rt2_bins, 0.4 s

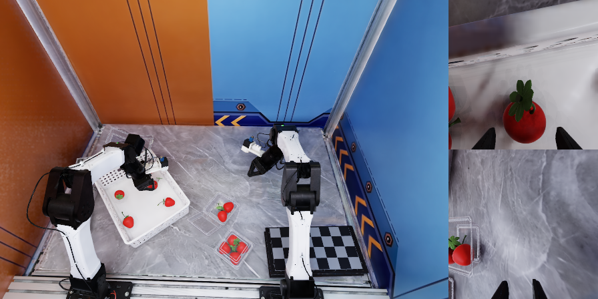R 432 -193 79, -11 58 -81, 72 -51 -47, 22. L 393 224 45, 9 -20 -98, -87 -49 2, 54. Camera -141 -108 920, 64 3 -77, 3 -100 -1

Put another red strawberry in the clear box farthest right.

0 128 128 128 128 128 128 196 129 126 120 128 128 128 107
